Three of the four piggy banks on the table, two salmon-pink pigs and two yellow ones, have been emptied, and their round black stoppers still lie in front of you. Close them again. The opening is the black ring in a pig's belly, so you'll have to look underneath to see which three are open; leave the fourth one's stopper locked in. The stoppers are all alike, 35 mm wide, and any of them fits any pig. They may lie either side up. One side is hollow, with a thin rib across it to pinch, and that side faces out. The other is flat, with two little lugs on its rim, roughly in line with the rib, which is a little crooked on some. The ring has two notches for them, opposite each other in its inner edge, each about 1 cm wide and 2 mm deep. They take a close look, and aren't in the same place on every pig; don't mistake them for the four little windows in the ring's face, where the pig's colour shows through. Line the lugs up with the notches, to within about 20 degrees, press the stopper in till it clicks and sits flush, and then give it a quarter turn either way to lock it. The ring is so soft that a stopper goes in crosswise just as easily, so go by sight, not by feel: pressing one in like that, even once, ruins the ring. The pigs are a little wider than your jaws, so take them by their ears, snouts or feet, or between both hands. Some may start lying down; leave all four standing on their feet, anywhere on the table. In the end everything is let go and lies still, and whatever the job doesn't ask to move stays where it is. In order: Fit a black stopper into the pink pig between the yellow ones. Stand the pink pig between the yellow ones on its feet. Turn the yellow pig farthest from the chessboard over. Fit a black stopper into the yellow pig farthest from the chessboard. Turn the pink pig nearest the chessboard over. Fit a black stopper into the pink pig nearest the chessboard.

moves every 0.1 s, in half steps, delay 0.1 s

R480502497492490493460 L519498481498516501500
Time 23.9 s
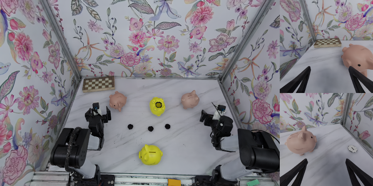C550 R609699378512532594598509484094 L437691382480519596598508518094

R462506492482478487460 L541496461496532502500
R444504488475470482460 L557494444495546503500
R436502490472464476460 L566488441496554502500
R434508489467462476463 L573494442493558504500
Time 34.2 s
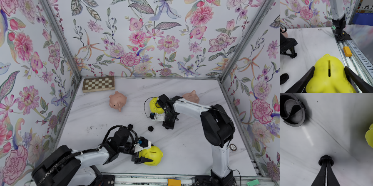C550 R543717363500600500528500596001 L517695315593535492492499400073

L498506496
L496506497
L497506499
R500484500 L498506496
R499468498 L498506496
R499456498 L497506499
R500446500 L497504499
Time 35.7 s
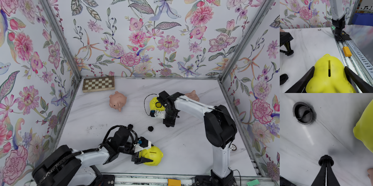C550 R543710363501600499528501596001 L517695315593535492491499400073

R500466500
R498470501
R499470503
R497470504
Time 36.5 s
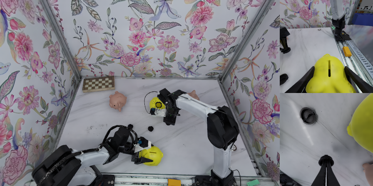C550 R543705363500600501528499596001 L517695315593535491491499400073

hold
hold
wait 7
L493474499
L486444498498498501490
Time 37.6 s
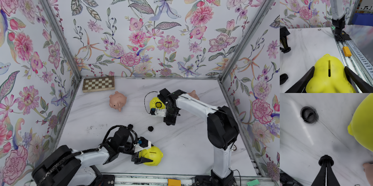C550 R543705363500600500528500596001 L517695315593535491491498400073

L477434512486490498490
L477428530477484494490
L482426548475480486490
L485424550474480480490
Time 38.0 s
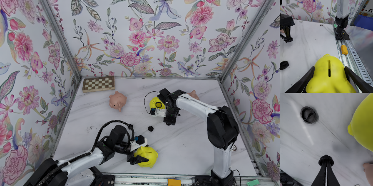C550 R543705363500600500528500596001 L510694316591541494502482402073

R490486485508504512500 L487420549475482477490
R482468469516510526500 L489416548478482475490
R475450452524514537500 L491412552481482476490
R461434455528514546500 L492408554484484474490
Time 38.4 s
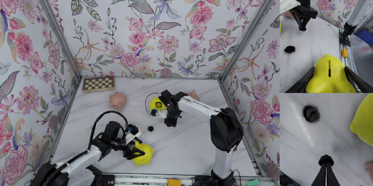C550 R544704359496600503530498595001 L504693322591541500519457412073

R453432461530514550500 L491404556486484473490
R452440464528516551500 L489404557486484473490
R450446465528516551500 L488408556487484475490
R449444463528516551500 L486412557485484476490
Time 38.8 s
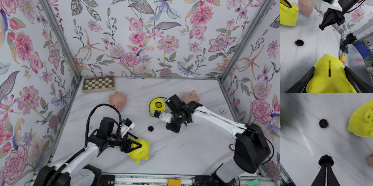C550 R541694350476595519537491593001 L499689328592539506531438428073

R446442469529518552500 L486414557486484478490
R443440473530518554500 L485416557486484478490
R442442478530518554500 L483416558487484480490
R442442483530520554500 L483416558488484481490
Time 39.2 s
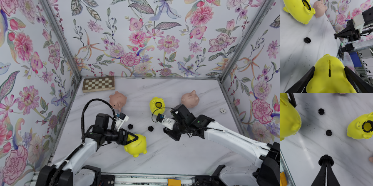C550 R535687342457584533544488589001 L494686335592538512539423449073

R443442489532522553500 L482416561486484482490
R443442494532524553500 L481418559486482482490
R443440498535526554500 L479422560486482482490
R440436502536526556500 L479424560487482484490
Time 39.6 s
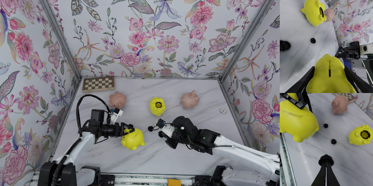C550 R527683335442569544551488585001 L489683341590539517543414474073

R439434504535528559500 L478424561487482484490
R438430507536528560500 L477422564488482486490
R439428509537530562500 L477424564486482487490
R440428511536530565500 L477426564486480487490
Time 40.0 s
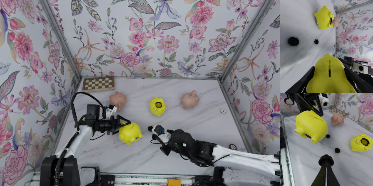C550 R518680330433549556558488580001 L484680348588542522543410500073

R444430509536530565500 L474430563485480488490
R448426509534528566500 L474432563486480489490
R467424510527524556500 L483438554498486492490
R473424518522522552500 L485442550502488495490
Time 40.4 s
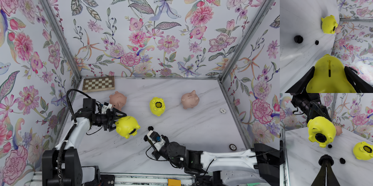C550 R508678328430527566566489574001 L479676354587543524538411525073

R478430523519520546500 L485446549504488495490
R476446519517516538500 L483446554507488496490
R478452514514512531500 L485446553512490496490
R482444514512510528500 L489450544517496498490
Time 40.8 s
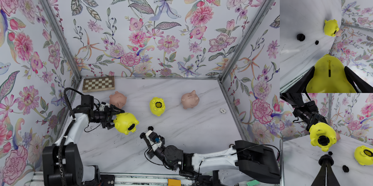C550 R504675330432513572572494569001 L477675356586545524534415540073

R484444517510508524500 L493452539524498499490
R485456519507506519500 L497454538529500499490
R488468520506506515500 L499454537531502500490
R487474518506504511500 L499454537533502499490
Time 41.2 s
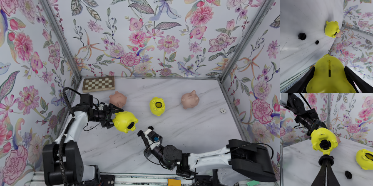C550 R501671331432506573573497568001 L476674357585546524533417545073

R490476519506504511500 L499452537534502500490
R493474513506504511500 L500456534531502500490
R496476509506502511500 L499462530527502500490
R497476506505502509500 L501474520522502500490
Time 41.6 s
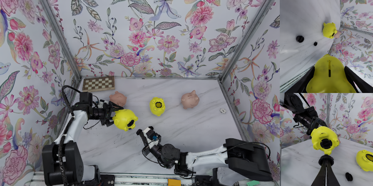C550 R500671333433505574574497567001 L476671359585545527533414540073

R497476506505502509500 L501482511515502499490
R497478508505502509500 L503488505511502499490
R497480506505502509500 L503490501506502499490
R498488505503502505500 L502494499
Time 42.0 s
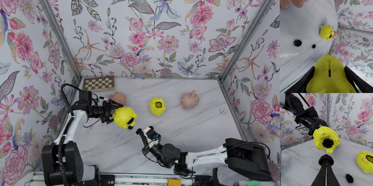C550 R499669333433503574574498567001 L476669362585544529533412534073

R499492503 L501498497
R501496502
hold
hold
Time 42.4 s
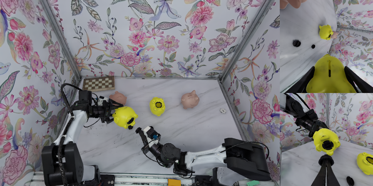C550 R499668334433501575575499567001 L476669362585543530533411532073

hold
L486504512512498510490
L468506525522494520490
L455510539533490530490
L446512548539488536490
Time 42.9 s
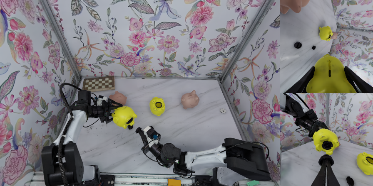C550 R499668334433501575575499567001 L474669363584544532536411528073

L443516550542486541490
L439522552541484544490
L436526551542484546490
L433534548540484547490
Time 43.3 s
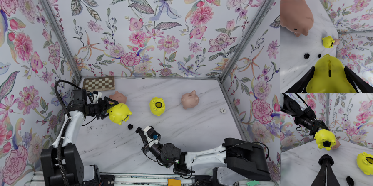C550 R499668334433501575575499567001 L467669369575548546549413512073

L429540546536482547490
L426542545536480547490
L425536543536480549490
L423534542537480550490
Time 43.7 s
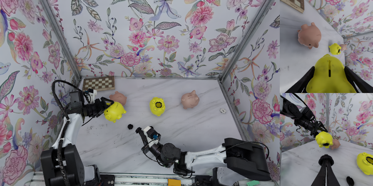C550 R499668334433501575575499567001 L458673374562552559564423501073

L420526541536478551490
L416522541536478553490
L413518536536476553490
L412514534535476554490
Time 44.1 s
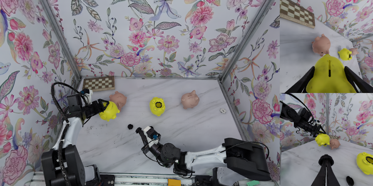C550 R499668334434501575575499566001 L448677379547553571578438495073

L409514529535474554490
L409510529533474555490
L408512523533472555490
L406510519531470556490
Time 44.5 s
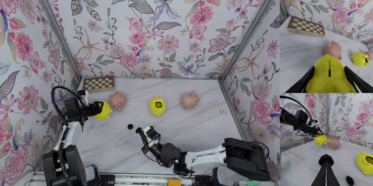C550 R499668334434501575575499566001 L438680381529551581590458495073

L406510515531470556490
L403508512531468556490
L406516510530468554490
L415524510527470549490
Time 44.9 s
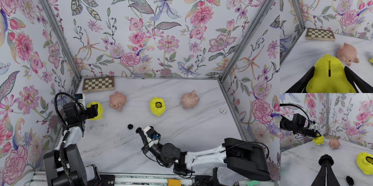C550 R499668334434501575575499566001 L427684382510545589598479500073

L433522510522476538490
L450520508516480528490
L462512509515484519490
L470516507512486514490
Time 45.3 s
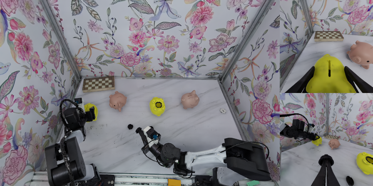C550 R499668334434501575575499566001 L420689382498540592600494505073

L475516504510488511490
L478516500506488508490
L478514500506488508490
L479518499505488506490
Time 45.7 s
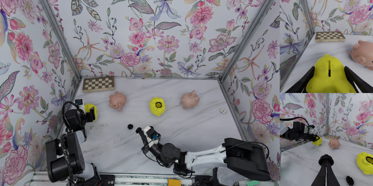C550 R499668334434501575575499566001 L420692383496537593600496505073

L479524498503488505490
L480526497503488505490
L480522497503488505490
L480516497503488505490
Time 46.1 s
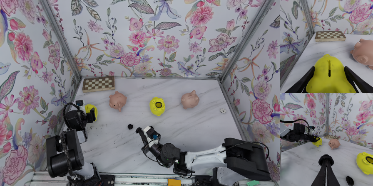C550 R499668334434501575575499566001 L419694383496537593600496506073

L480510497503488505490
L479510495503488505490
L481510494503488505490
L481512494500488504490
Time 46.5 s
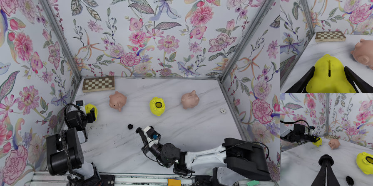C550 R499668334434501575575498566001 L419694383496536593600497506073

L481512494500488504490
L485510497500490504490
L489508497499492503490
L494508497
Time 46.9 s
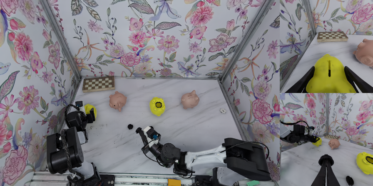C550 R499668334434501575575498566001 L418695383492534594600499509073

L498508496
L501506497
L502506499
L504506498
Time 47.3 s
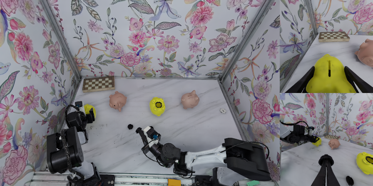C550 R499668334434501575575498566001 L417695383490534593599499511073

L504506498
L504506498
L504506498
L504506498
L502506499
L502506499
L502506499497502499522
L502506499497502499522
L502506499497502499519
hold
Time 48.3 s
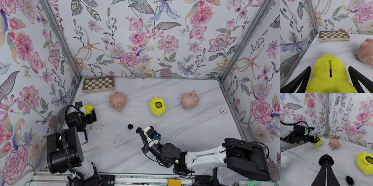C550 R499668334434501575575498566001 L417696382490536593599499511093

L499494503
L499492503
L499492503
L499492503
L499492503
L499492503
L499494503
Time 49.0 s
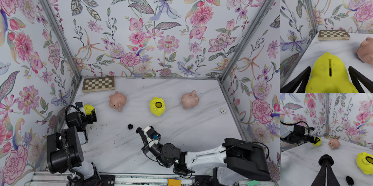C550 R499668334434501575575498566001 L417697382491537593599499511093

L499492503
L499494503
L499494503
L499494503
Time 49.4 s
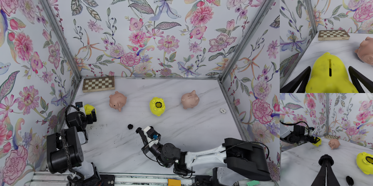C550 R499668334434501575575498566001 L417697382491536593599499510093

L499496503
hold
hold
hold
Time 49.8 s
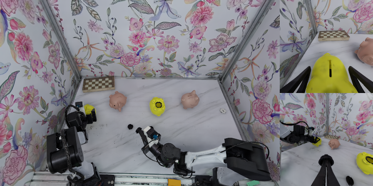C550 R499668334434501575575498566001 L417696382491536593599499510093

hold
R526500484 L504480487
R552500471 L508460471
R565498464 L509450461
R539496475 L515446450
R511502486 L519464441490500494500
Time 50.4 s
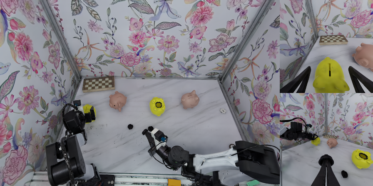C550 R508667331434500575575499566001 L417686380490530595599501511093

R496512493 L520490447485500492500
R494514492 L543512462483494489500
R494514492 L569534476482490482500
R494514492 L575536484484488481500
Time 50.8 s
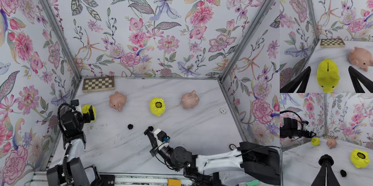C550 R509666330435499576576500565001 L421678375490529595599501510093

R495512494 L567540486485478481500
R496512497 L556540491486470482500
R497510499 L560544494488468481500
R498506501 L556542496489466483500
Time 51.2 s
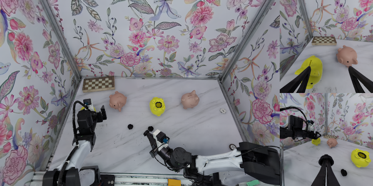C550 R509667330434500575575499566001 L438680376492533594599493510093

L548540498489462483500
L548528502494460485500
L551514507499460485500
L549508508502460486500
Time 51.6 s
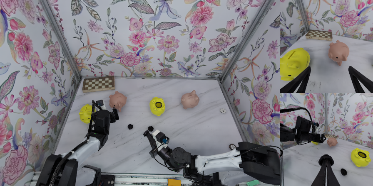C550 R508668330434501575575499566001 L453686377487539591597488519093

L543508505502462486500
L521506501502468490500
L513508495501470493500
L511510494499474494500
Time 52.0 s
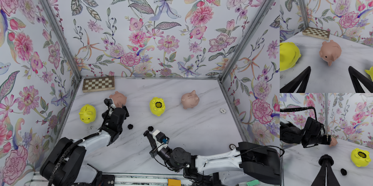C550 R508668330434501575575499566001 L464687379480539590593480530093

L516510496498478496500
L515510494496482497500
L508510494497482499500
L504512491496484500500
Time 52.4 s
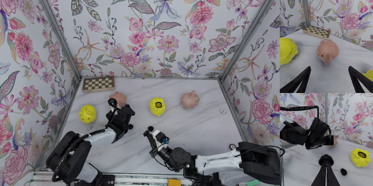C550 R508668330434501575575499566001 L468688380477540589591476535093

L503512492496486502500
L502512490495486503500
L503510492497488504500
L503508492496488505500
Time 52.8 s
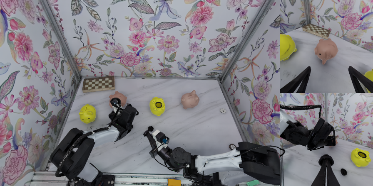C550 R508668330434501575575499566001 L471688381475541588589474538093

L497508490497490506500
L492506488497490506500
L487508489497492506500
L487508489497492506500
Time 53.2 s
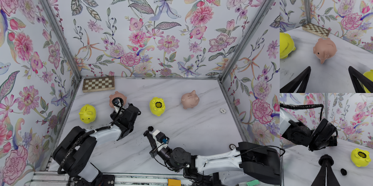C550 R508668330434501575575499566001 L473689381473541587588473539093

L487506489497494508500
L487506489496494509500
L490506489497494506500
L492506493498496505500
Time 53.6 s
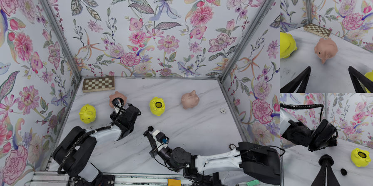C550 R508668330434501575575499566001 L472689380471541587588475541093

L495502496
hold
hold
hold
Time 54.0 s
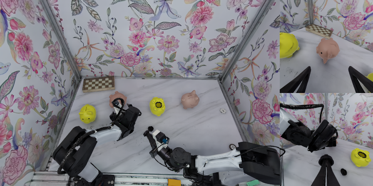C550 R508668330434501575575499566001 L471689380469541586587476543093

hold
L501492502490510494460
L503480505480520488460
L502486512483520489475
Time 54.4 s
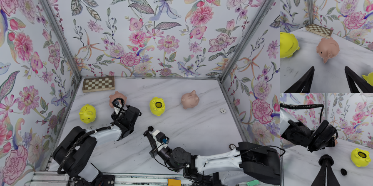C550 R508668330434501575575499566001 L471690380470543585588478542065

L499490523492514488500
L502514526495512494500
L504526529496510497500
L503530537498508496500
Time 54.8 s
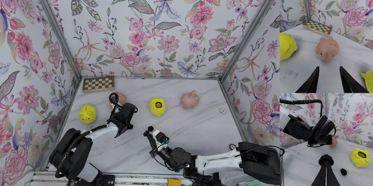C550 R508668330434501575575499566001 L470690382475549584589476540051

L501526542502508495500
L500520543504506495500
L501512542506506495500
L506506537508506494500
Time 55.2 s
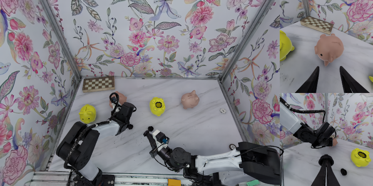C550 R508668330434501575575499566001 L468697386475551582589479540051

L507496530508506494500
L506490529508506494500
L503490528508504494500
L501494529506502495500
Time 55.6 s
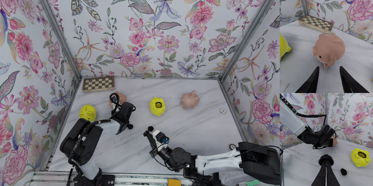C550 R508668330434501575575499566001 L468699389476551583589478539051

L501496529507502496500
L499496530507502496500
L500494527507502496500
L502490521507504496500
